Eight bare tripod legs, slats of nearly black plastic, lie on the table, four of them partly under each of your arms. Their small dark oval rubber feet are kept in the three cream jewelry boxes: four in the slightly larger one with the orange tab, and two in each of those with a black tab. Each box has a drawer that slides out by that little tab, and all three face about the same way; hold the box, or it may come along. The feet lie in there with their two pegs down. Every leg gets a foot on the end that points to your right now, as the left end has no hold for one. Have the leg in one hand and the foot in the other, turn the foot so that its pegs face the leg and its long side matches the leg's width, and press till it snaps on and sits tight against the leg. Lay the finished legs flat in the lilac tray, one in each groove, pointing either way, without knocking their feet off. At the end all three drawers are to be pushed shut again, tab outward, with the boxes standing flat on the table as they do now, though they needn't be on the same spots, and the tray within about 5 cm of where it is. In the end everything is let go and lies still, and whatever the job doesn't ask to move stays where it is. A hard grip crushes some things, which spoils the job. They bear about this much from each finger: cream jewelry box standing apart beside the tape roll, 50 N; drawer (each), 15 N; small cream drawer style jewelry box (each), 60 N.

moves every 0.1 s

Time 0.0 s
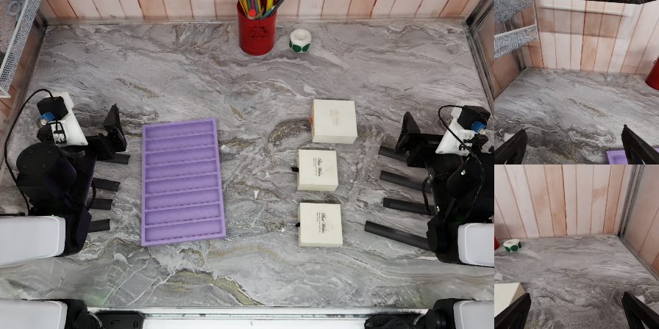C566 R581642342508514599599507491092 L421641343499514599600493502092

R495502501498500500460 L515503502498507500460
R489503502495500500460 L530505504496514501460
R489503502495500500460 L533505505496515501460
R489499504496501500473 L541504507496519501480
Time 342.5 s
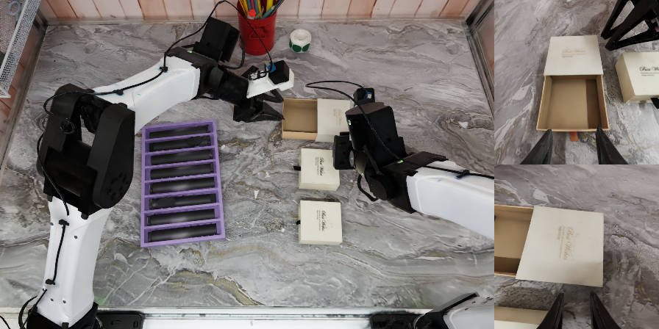C566 R546665340501574567600500499027 L516659351583555493491501400043

R495466535515503504500 L483508503494500501500
R494466534515503504500 L483508502494500501500
R494466531514502504500 L484507500493500501500
R494466528515502504500 L484505497493500501500
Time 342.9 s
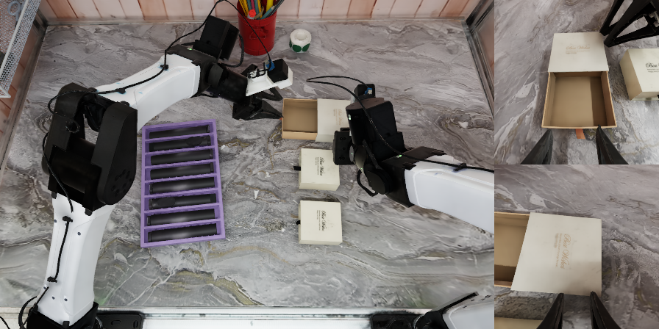C566 R546665342502574568600500497027 L516660353583556493491501400043

R494466527514502504500 L485504496493500501500
R493467526514502504500 L485504496494500500500
R493467526514502504500 L485504496494499500500
R494470523513502504500 L487504497494499500500
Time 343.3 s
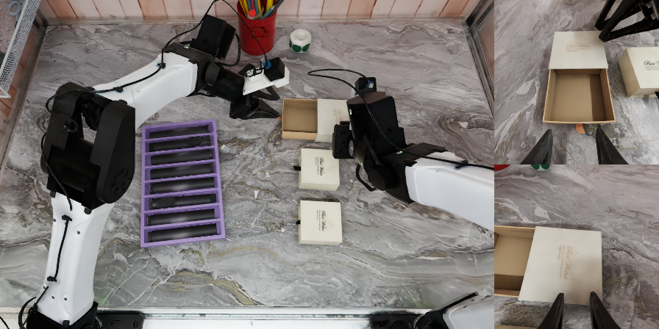C566 R545661345501570571600502497027 L513660353583555492491499400043

R497478516510501502500 L491504495495500501500
R499486510507501501500 L496504493496501501500
R500491505504501500500 L500503494
R500493503 L501502497
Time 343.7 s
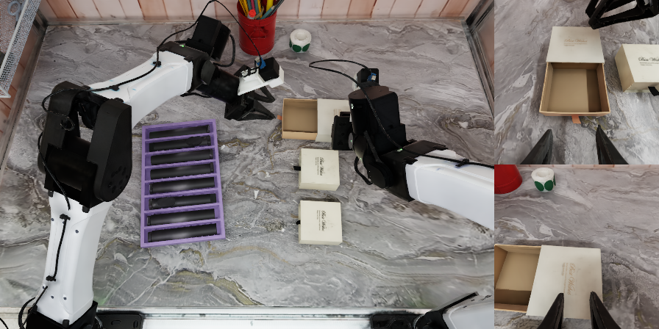C566 R545657349501565576600503496027 L511661352583555490491495401043

R500495501 L501502499
R500497500
R499498499
R499498499
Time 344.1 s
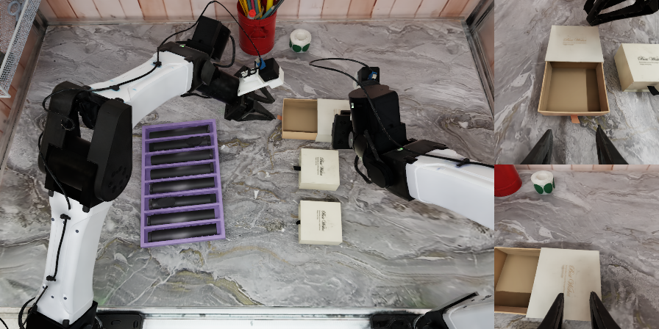C566 R545657349501565576600503496027 L511661352583556490491495401043

hold
hold
hold
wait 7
R501511504500503500500 L502507502
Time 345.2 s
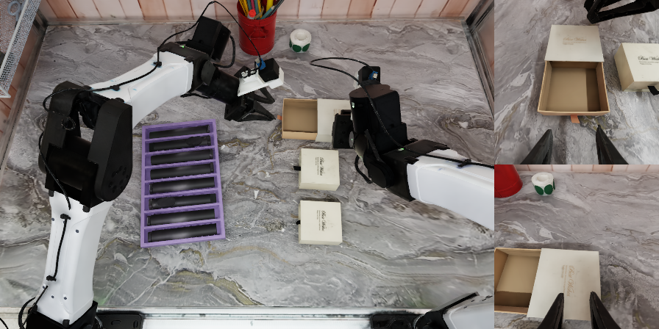C566 R545656349501565576600503496027 L511661352583556490491495401043

R501520508500505500500 L503514502501502500500
R501525508500505501500 L503521503500503500500
R501527506500504501500 L503523504501504500500
R500522504501503502500 L503512503501503499500
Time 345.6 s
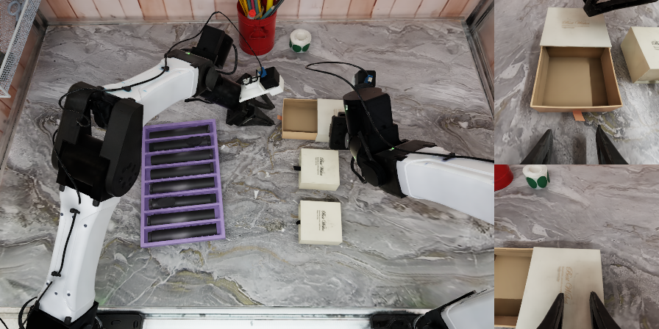C566 R545661351504565576600502493027 L512670352582556488489494401043

R500521502501502502500 L503501501501503499500
R501520499 L504494501
R502519497 L505492501
R502515496 L506496499
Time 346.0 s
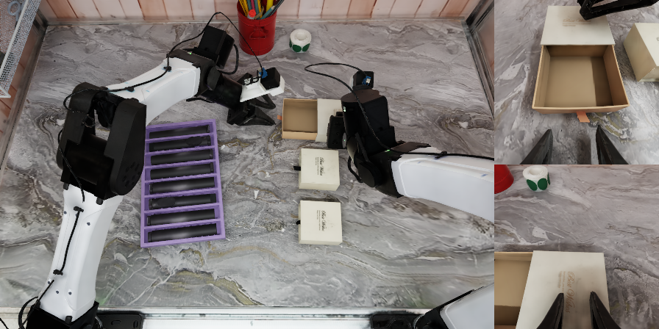C566 R545663352503563577600503493027 L512670353582556488488496401043

R502514496 L508499497
R502515495 L511499497
R503516494 L513498497
R502514495 L514497498
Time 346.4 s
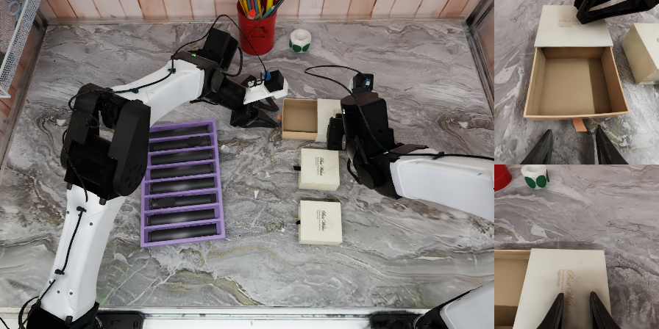C566 R545664352504563577600504492027 L514671352582556486486495401043

R502509497 L514497500
R501509496 L514497501
R501509495497500499500 L515498502
R501508495497500499500 L515498501
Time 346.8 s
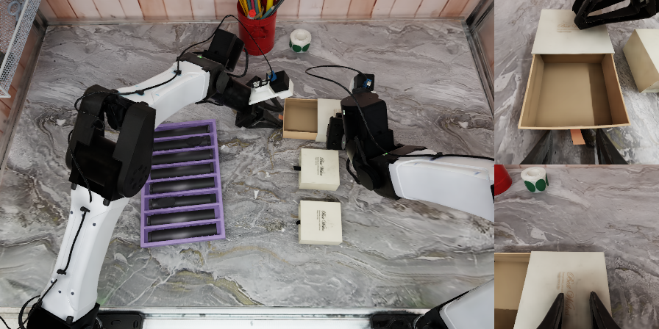C566 R545664353504562578599505491027 L517671352582556486486495401043

R502508495497500499500 L517498500
R502508495496500499500 L518497499
R501508495496500499500 L518497500
R501508494496499499500 L518497501
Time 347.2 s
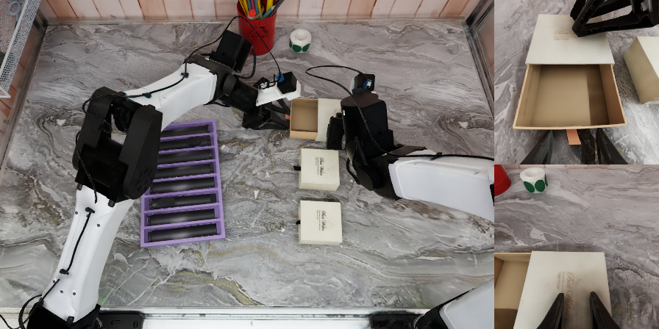C566 R545664353504562578599505491027 L521671351582555485486494401043

R501508495496499499500 L518497502
R501508495496499499500 L519497502
R500508494496499499500 L520497501
R500507495497499499500 L520497501
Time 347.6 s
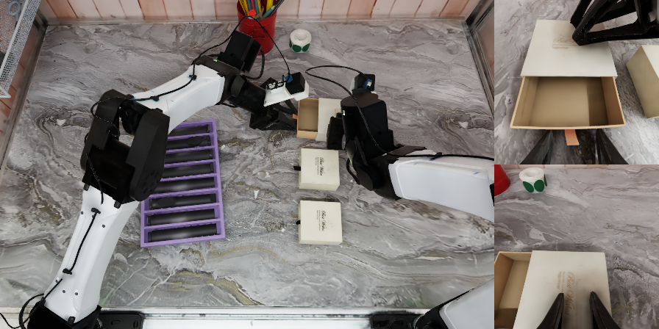C566 R545664353505562578599505490027 L525671351582555485486493401043

R500507495497499499500 L520497501
R501507495496499499500 L519497502502498500500
R500507495496499499500 L519497502502498501500
R500507495496499499500 L518497503503498501500
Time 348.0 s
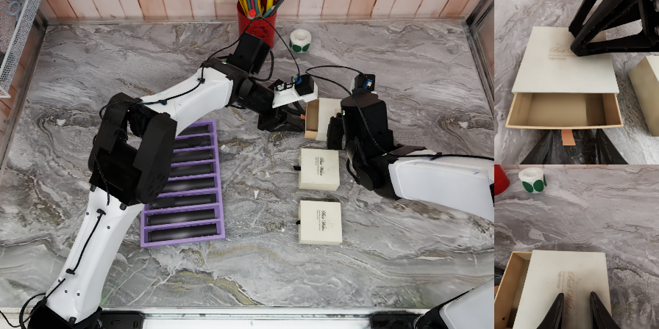C566 R546664353505562578599505490027 L530671350582555484486493401043

R500507495497499499500 L517496503503498501500
R500506496497499499500 L515496503
R500507496497499499500 L514496504
R501507495496499499500 L515496504
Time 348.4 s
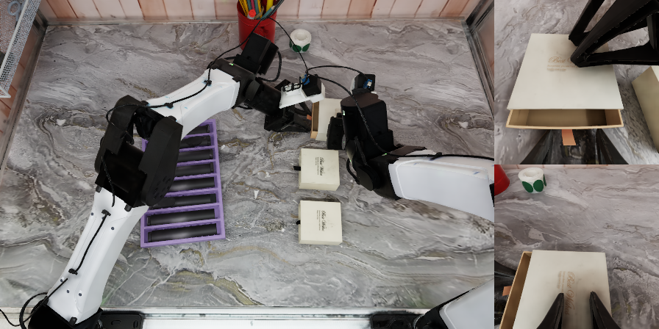C566 R546664353505562578599505490027 L533671350582555485486494401043

R500507495496499499500 L515497503
R500507495497499499500 L512497503
R500506495497499499500 L509497503
R500507495497499499500 L506496504
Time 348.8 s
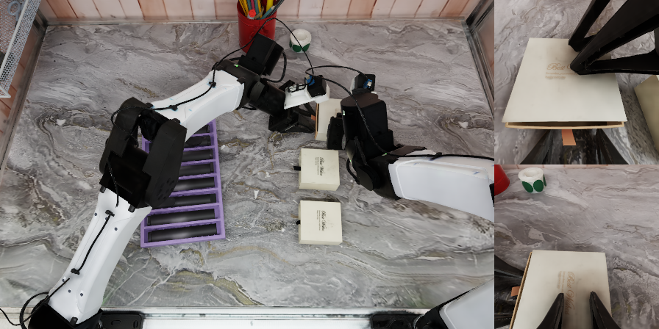C566 R546664353505562578599505490027 L535671349582555485486493401043

R500507495496499499500 L505496504
R500507495496499499500 L505496504
R500507495496499499500 L505496504
R500507495497499499500 L505496504
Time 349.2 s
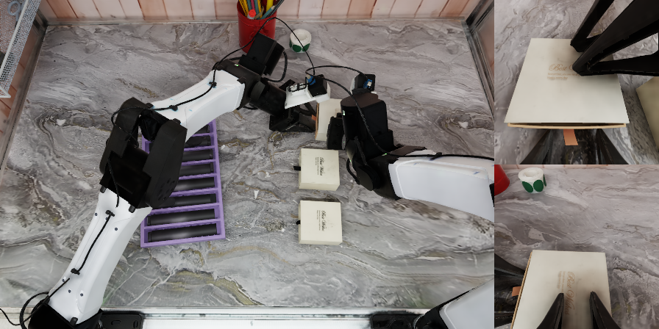C566 R546664353505562578599505490027 L535671350582556486487494401043

R500506496497499499500 L504497503
R500506496497499499500 L503498502
R500507495496499499500
R500507495496499499500
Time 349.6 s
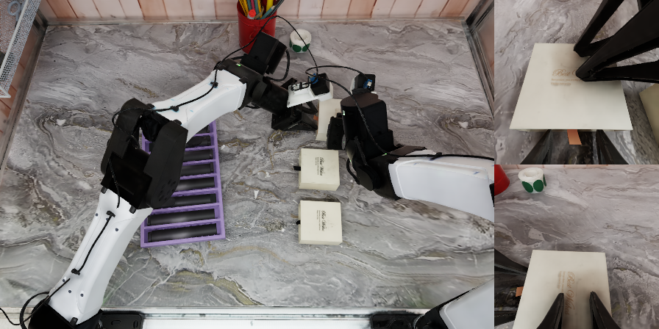C566 R546664353505562578599505490027 L536670350582556487488495401043

R500507495496499499500
R500492496497499499500 L489492501
R500478496497499500500 L478484502
R500461496497499500500 L467468499500498500500
R499446497 L459450495500497500500
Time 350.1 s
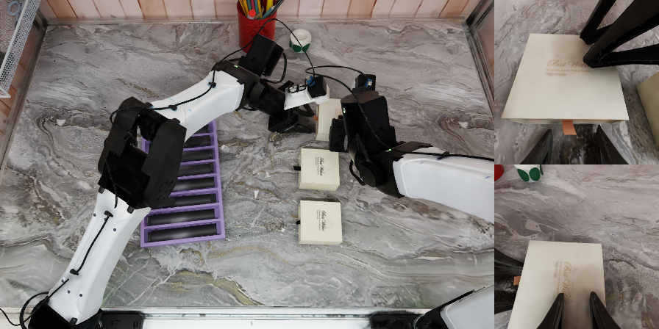C566 R547664349506568573600501490027 L533671349581558487488493401043

R500443501503499501500 L453442493501493499500
R502444504507499503500 L452442492503490498500
R504454501508499503500 L453456488503488499500
R506461500508499503500 L455469488502487500500
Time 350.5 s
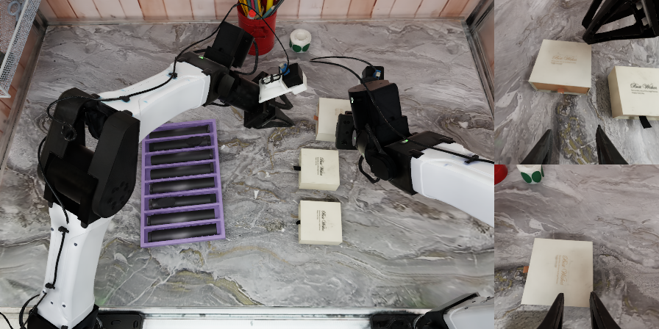C566 R548656346506571570600500491027 L519658345582557494497494400043

R508462500509499503500 L454476491502485501500
R510463499509499503500 L454476492502484501500
R510464498509498503500 L452473493503484501500
R510463498509497502500 L453470493504484500500
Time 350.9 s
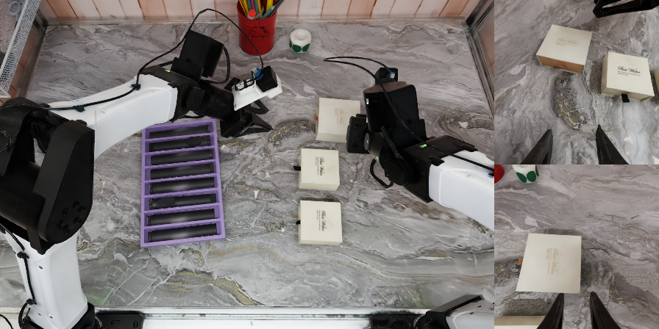C566 R552653342506572569599501490027 L507654341580559505511493401043

R509464498509497502500 L453472491503484500500
R509464498510497502500 L452475489502484501500
R509465498510497502500 L452477489502484501500
R509466498509498502500 L455479489501485502500
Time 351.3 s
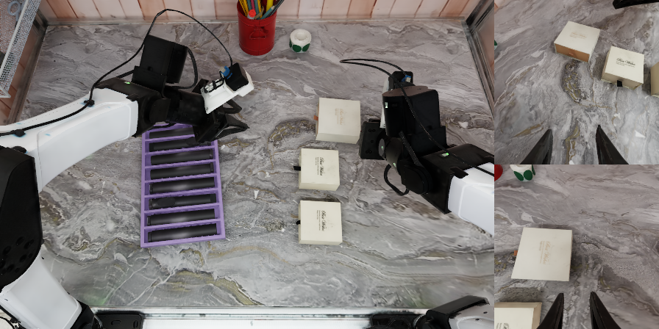C566 R555651338505572569600502491027 L496648339579559516524495403043

R505467502510498502500 L465484492501488501500
R503469503510497502500 L470487492500490501500
R503471504510497502500 L472492490499491501500
R504470504510498501500 L472493489499491502500
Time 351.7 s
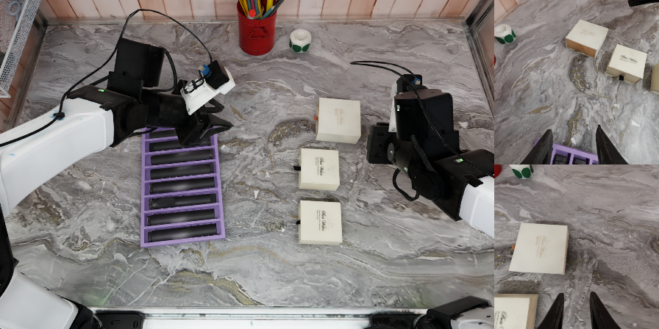C566 R558649335505573568600502491027 L487644337576560525534495406043

R503469506510498501500 L474491490500492502500
R502469507511498501500 L477491491500494501500
R502470508511498502500 L479494491499494501500
R501470508511498502500 L480498490498495501500
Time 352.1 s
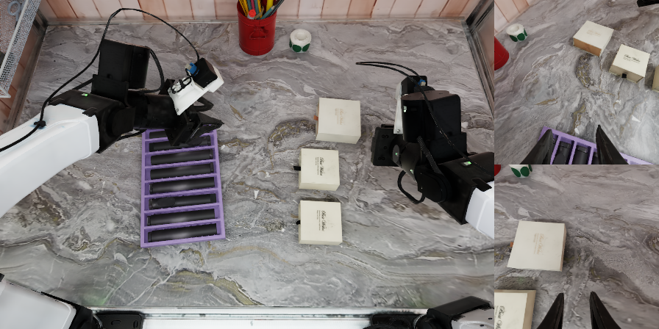C566 R559649334505573568600502491027 L483641337575559530539497408043

R501470508511498502500 L481498488498495502500
R500470508511498502500 L481497489498495502500
R501471508511498501500 L481496489498495501500
R500471509511499501500 L484498490498496501500
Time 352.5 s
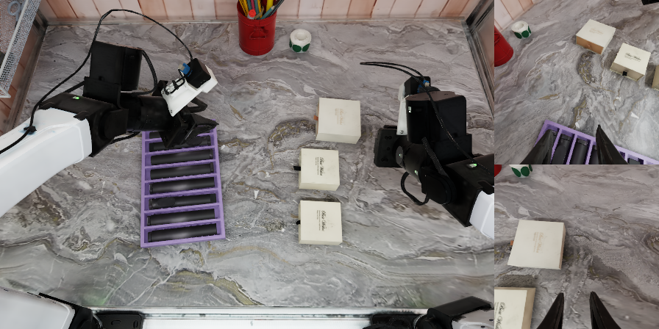C566 R560648333504573568600502492027 L480640336574560532541497409043

R499472510511499501500 L487500491498497501500
R499472511511499501500 L489501491498498501500
R499471512512499502500 L490501491498498501500
R499471512512499502500 L490501491498498501500
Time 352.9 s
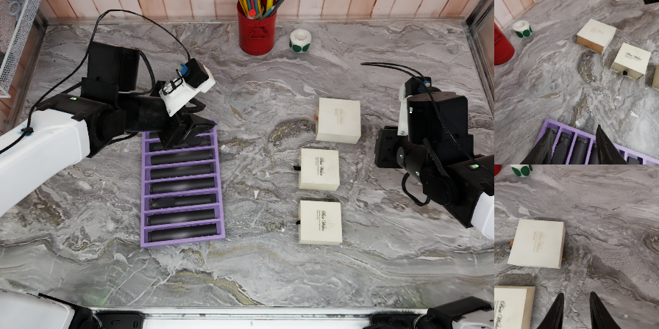C566 R560647333504573569600502492027 L480640336574560532542497409043

R499473512511499502500 L490501491498498501500
R498480511509499501500 L491500493
R498487508506499501500 L495499497
R498492506503500501500 L498500499
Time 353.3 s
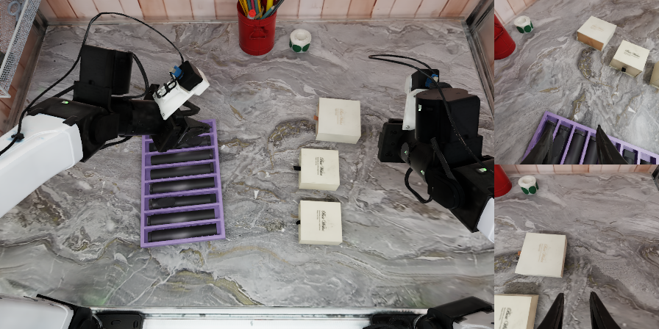C566 R560642335503568574600503493027 L477640334573561532543496410043

R499494504
R499495503
R500497502
hold
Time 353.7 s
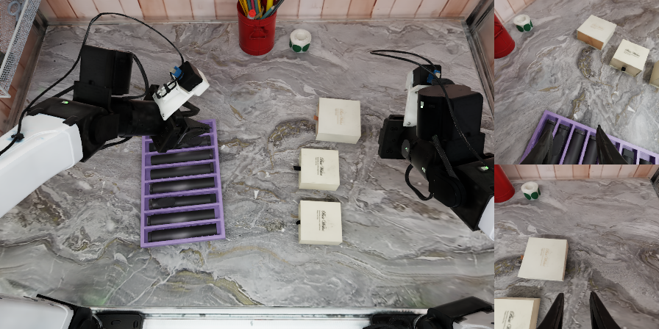C566 R559640336502566575600504493027 L477640334572561532543496410043

hold
hold
hold
hold
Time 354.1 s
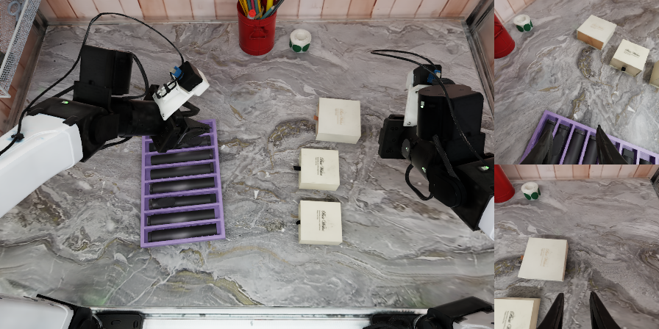C566 R560640336502566575600504493027 L477640334572561532543496410043

R500502499
R500502499
R500502499
R500502499
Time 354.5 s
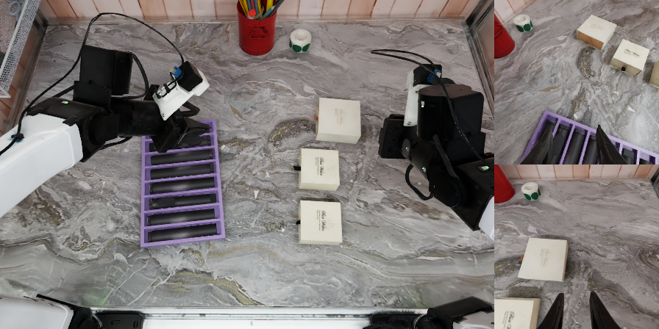C566 R560640336502566575600504493027 L477640334572561532543496410043

R500502499
R500502499
R500502499
R500502499
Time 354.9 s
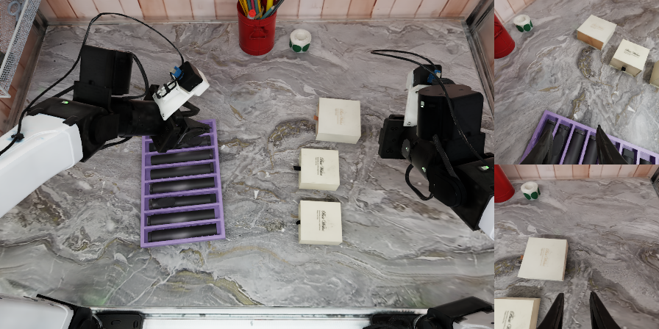C566 R560640336502566575600504493027 L477640334572561532543496410043

hold
hold
hold
hold
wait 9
done
